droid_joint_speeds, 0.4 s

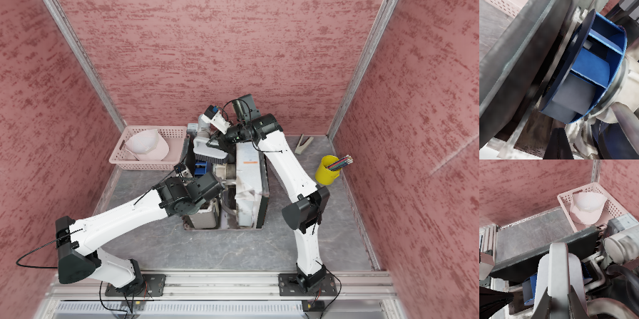R joints 29 117 136 -63 -40 -21, 383 35 340, 18 82 -55, 94 -31 -16, 15. L joints -58 86 82 -64 -36 -81, 258 78 224, 65 7 -76, 40 -87 27, 0. Camera -121 -68 885, 62 0 -79, 0 -100 0

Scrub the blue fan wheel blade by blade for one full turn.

[0.00, 0.01, 0.01, -0.01, 0.00, 0.00, 1.00, 0.00, 0.00, 0.00, 0.00, 0.00, 0.00, 1.00]
